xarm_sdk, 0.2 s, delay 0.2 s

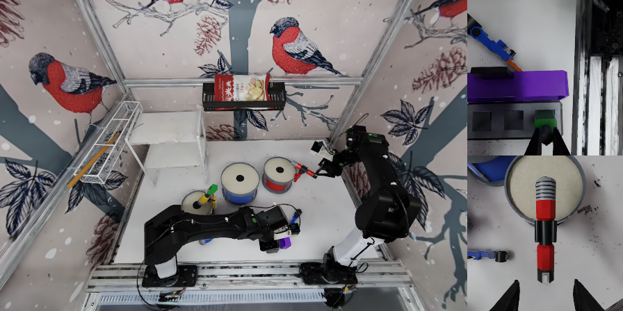R 355 -316 223, 25 39 -89, 85 -53 1, 50. L 102 -100 105, 3 -47 -88, -100 -5 0, 11. Camera -124 59 879, 65 -1 -76, -1 -100 0
right.set_servo_cartesian([354.5, -315.9, 222.7, 179.6, -27.5, 58.0])
right.set_gripper_position(455)
left.set_servo_cartesian([102.1, -99.6, 105.0, -179.7, -28.2, -87.0])
left.set_gripper_position(102)

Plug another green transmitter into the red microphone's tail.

right.set_gripper_position(459)
left.set_servo_cartesian([103.5, -102.0, 111.8, -179.0, -29.3, -86.9])
left.set_gripper_position(0)
